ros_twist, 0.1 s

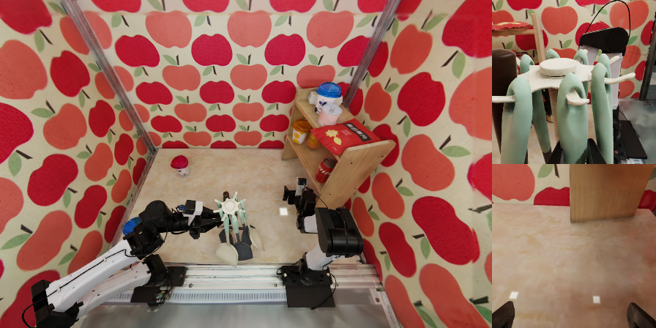R 379 -307 99, 95 3 -32, 3 -100 -2, 91. L 113 28 343, 8 -100 2, -100 -8 -4, 19. Camera -129 -48 903, 64 -1 -77, -1 -100 0

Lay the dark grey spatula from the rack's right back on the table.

right_twist: {linear: {x: 0.000, y: 0.000, z: 0.000}, angular: {x: 0.00, y: 0.00, z: 0.00}}
right_gripper: {position: 0.091}
left_twist: {linear: {x: -0.004, y: -0.001, z: 0.002}, angular: {x: 0.00, y: -0.01, z: 0.11}}
left_gripper: {position: 0.018}
